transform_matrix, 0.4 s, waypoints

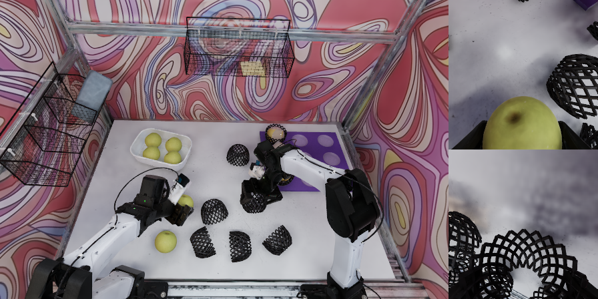R 291 -72 69, -19 34 -92, 15 -92 -37, 89. L 264 181 86, 49 -44 -75, -62 -79 6, 73. Camera -121 54 886, 62 -2 -78, 1 -100 3
right matrix: 0.970 0.149 -0.193 0.291 0.208 -0.918 0.338 -0.072 -0.126 -0.368 -0.921 0.069; gripper: 0.089
left matrix: 0.621 -0.615 0.486 0.264 -0.432 -0.786 -0.443 0.181 0.655 0.065 -0.753 0.086; gripper: 0.073

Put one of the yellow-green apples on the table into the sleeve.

right matrix: 0.923 0.385 -0.008 0.312 0.343 -0.814 0.469 -0.077 0.174 -0.435 -0.883 0.099; gripper: 0.078
left matrix: 0.447 -0.798 0.404 0.294 -0.469 -0.593 -0.654 0.133 0.762 0.103 -0.639 0.146; gripper: 0.069
